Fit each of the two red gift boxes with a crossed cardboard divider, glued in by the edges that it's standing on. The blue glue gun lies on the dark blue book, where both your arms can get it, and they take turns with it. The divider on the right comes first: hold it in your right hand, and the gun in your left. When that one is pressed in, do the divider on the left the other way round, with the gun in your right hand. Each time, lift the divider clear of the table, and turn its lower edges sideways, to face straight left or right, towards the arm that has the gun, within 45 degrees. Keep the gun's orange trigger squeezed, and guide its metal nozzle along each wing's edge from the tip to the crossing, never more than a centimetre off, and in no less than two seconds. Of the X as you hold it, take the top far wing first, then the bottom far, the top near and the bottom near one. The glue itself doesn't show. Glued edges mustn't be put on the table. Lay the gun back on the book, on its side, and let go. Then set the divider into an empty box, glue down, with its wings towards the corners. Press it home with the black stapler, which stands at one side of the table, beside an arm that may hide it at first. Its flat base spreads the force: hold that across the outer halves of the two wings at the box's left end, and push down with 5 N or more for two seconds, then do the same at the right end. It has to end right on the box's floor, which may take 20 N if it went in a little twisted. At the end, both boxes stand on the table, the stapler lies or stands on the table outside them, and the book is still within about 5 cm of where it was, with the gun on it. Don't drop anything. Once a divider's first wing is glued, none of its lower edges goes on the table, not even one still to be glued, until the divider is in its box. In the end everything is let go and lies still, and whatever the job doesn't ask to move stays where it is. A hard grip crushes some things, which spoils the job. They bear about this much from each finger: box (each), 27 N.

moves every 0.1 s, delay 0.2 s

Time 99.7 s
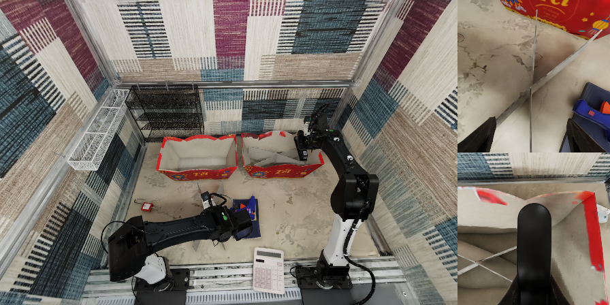C550 R587677414502581559600499498026 L479695330470575559589499546077

R481494472
R483506474498502500500
R483514472497503500500
R479515466498503500500
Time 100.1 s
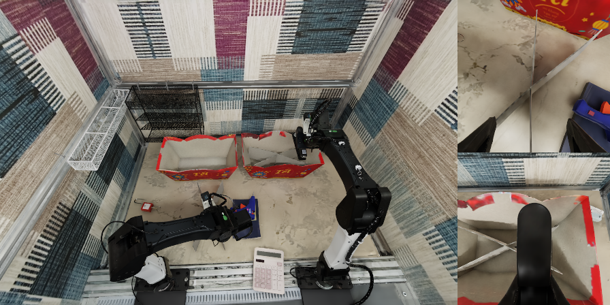C550 R579664404500577564600500500026 L479695330470575559589499546077

R481507477
R481503478503501500500
R482504478503502500500
R479511471502502500500
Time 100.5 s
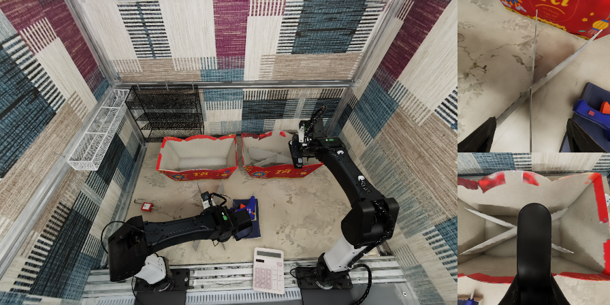C550 R572665393500578562600501499026 L479695330470575559589499546077

R482511479
R483511479502501501500
R484512478503501500500
R482515471502500500500
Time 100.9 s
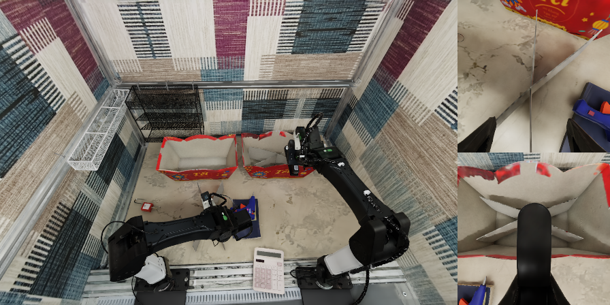C550 R566664384499577564600502500026 L479695330470575559589499546077

R484513478
R486514480502501500500
R487519479502502500500
R484526471501501499500
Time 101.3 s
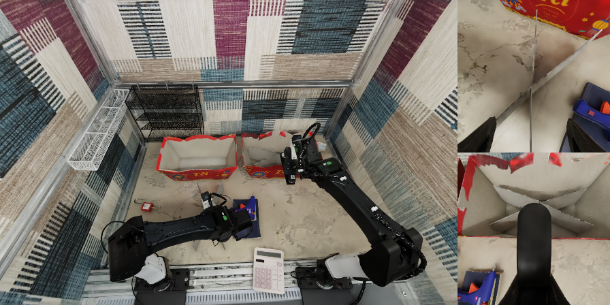C550 R560664373495575566600504503026 L479695330470575559589499546077

R487522479
R491526484500503499500
R493534487499505499500
R493545482496505498500
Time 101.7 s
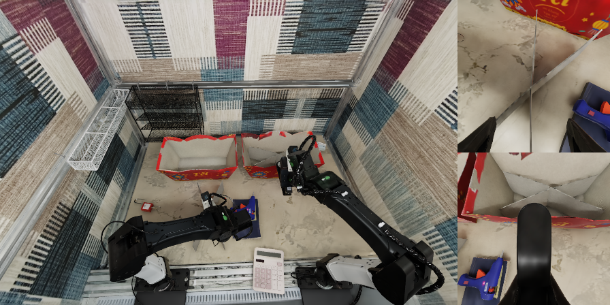C550 R555668362493575566600505505026 L479695330470575559589499546077

R494539487496504498500
R497539492497505497500
R498541496497507497500
R498550493496507496500
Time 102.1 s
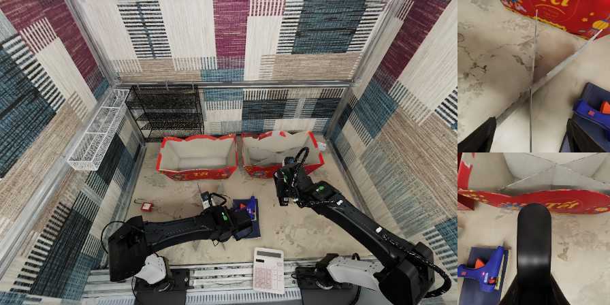C550 R552677355494578563600504504026 L479695330470575559589499546077

R499544495496506496500
R501548496496506496500
R502551497496507495500
R502557494495507495500
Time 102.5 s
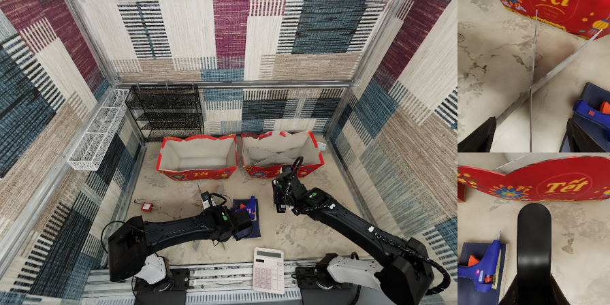C550 R551686352497580560600504500026 L479695330470575559589499546077

R502549495495506494500
R503544497497505495500
R504539500499504496500
R505540499499504495500
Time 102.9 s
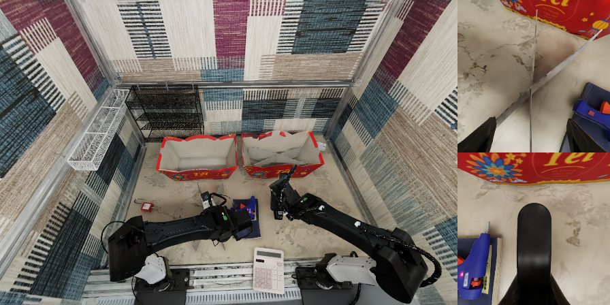C550 R551697349500582557600503496026 L479695330470575559589499546077

R506538497498503494500
R506534498498502494500
R506530499499502495500
R507529499499502495500
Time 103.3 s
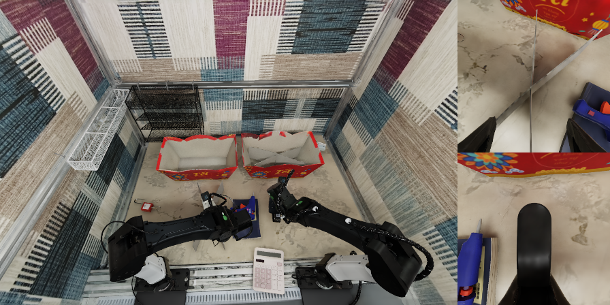C550 R550704349501583556600503493026 L479695330470575559589499546077

R508529498498502494500
R508528497498502494500
R509528497498502494500
R509529496498501494500
